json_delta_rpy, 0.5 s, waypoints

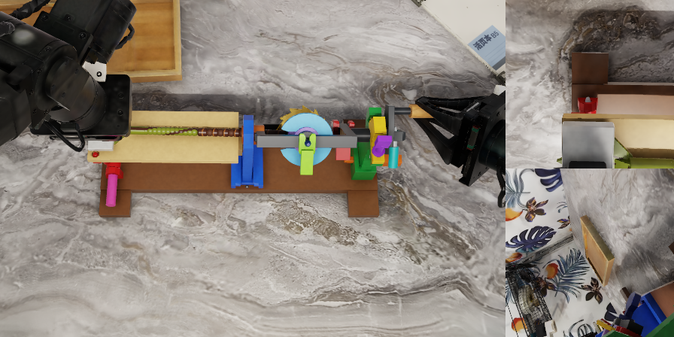R 351 -230 127, 60 72 -35, -51 0 -86, 16. L 326 160 137, 26 -1 -97, 1 -100 1, 21. Camera -4 -6 834, 36 -2 -93, 1 -100 3

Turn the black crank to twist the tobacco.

{"right": {"position": {"x": 4.0, "y": 0.0, "z": -14.0}, "rotation": {"roll": -0.1, "pitch": 0.0, "yaw": 0.0}, "grip": 0.15}, "left": {"position": {"x": -2.3, "y": 0.0, "z": -12.0}, "rotation": {"roll": 0.4, "pitch": 1.1, "yaw": 0.7}, "grip": 0.00}}
